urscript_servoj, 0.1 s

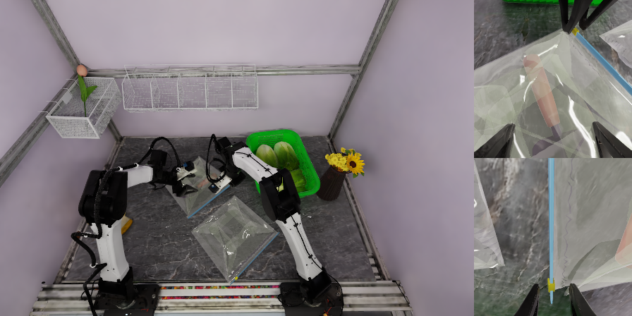R joints 31 139 121 -64 -2 -101, 429 -35 46, 11 11 -99, 72 67 15, 32. L joints -7 121 74 -18 47 59, 429 130 46, 19 -76 -62, -97 -24 -1, 77. Camera -127 -65 894, 63 0 -77, -1 -100 -1
servoj([0.5482, 2.4184, 2.1098, -1.1130, -0.0289, -1.7714]) # right
rq_move(167) # right
servoj([-0.1207, 2.1075, 1.2973, -0.3228, 0.8139, 1.0245]) # left
rq_move(40) # left

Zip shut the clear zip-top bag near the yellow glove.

servoj([0.5482, 2.4187, 2.0822, -1.0834, -0.0256, -1.7665]) # right
rq_move(169) # right
servoj([-0.1219, 2.1160, 1.2892, -0.3352, 0.7883, 1.0248]) # left
rq_move(38) # left
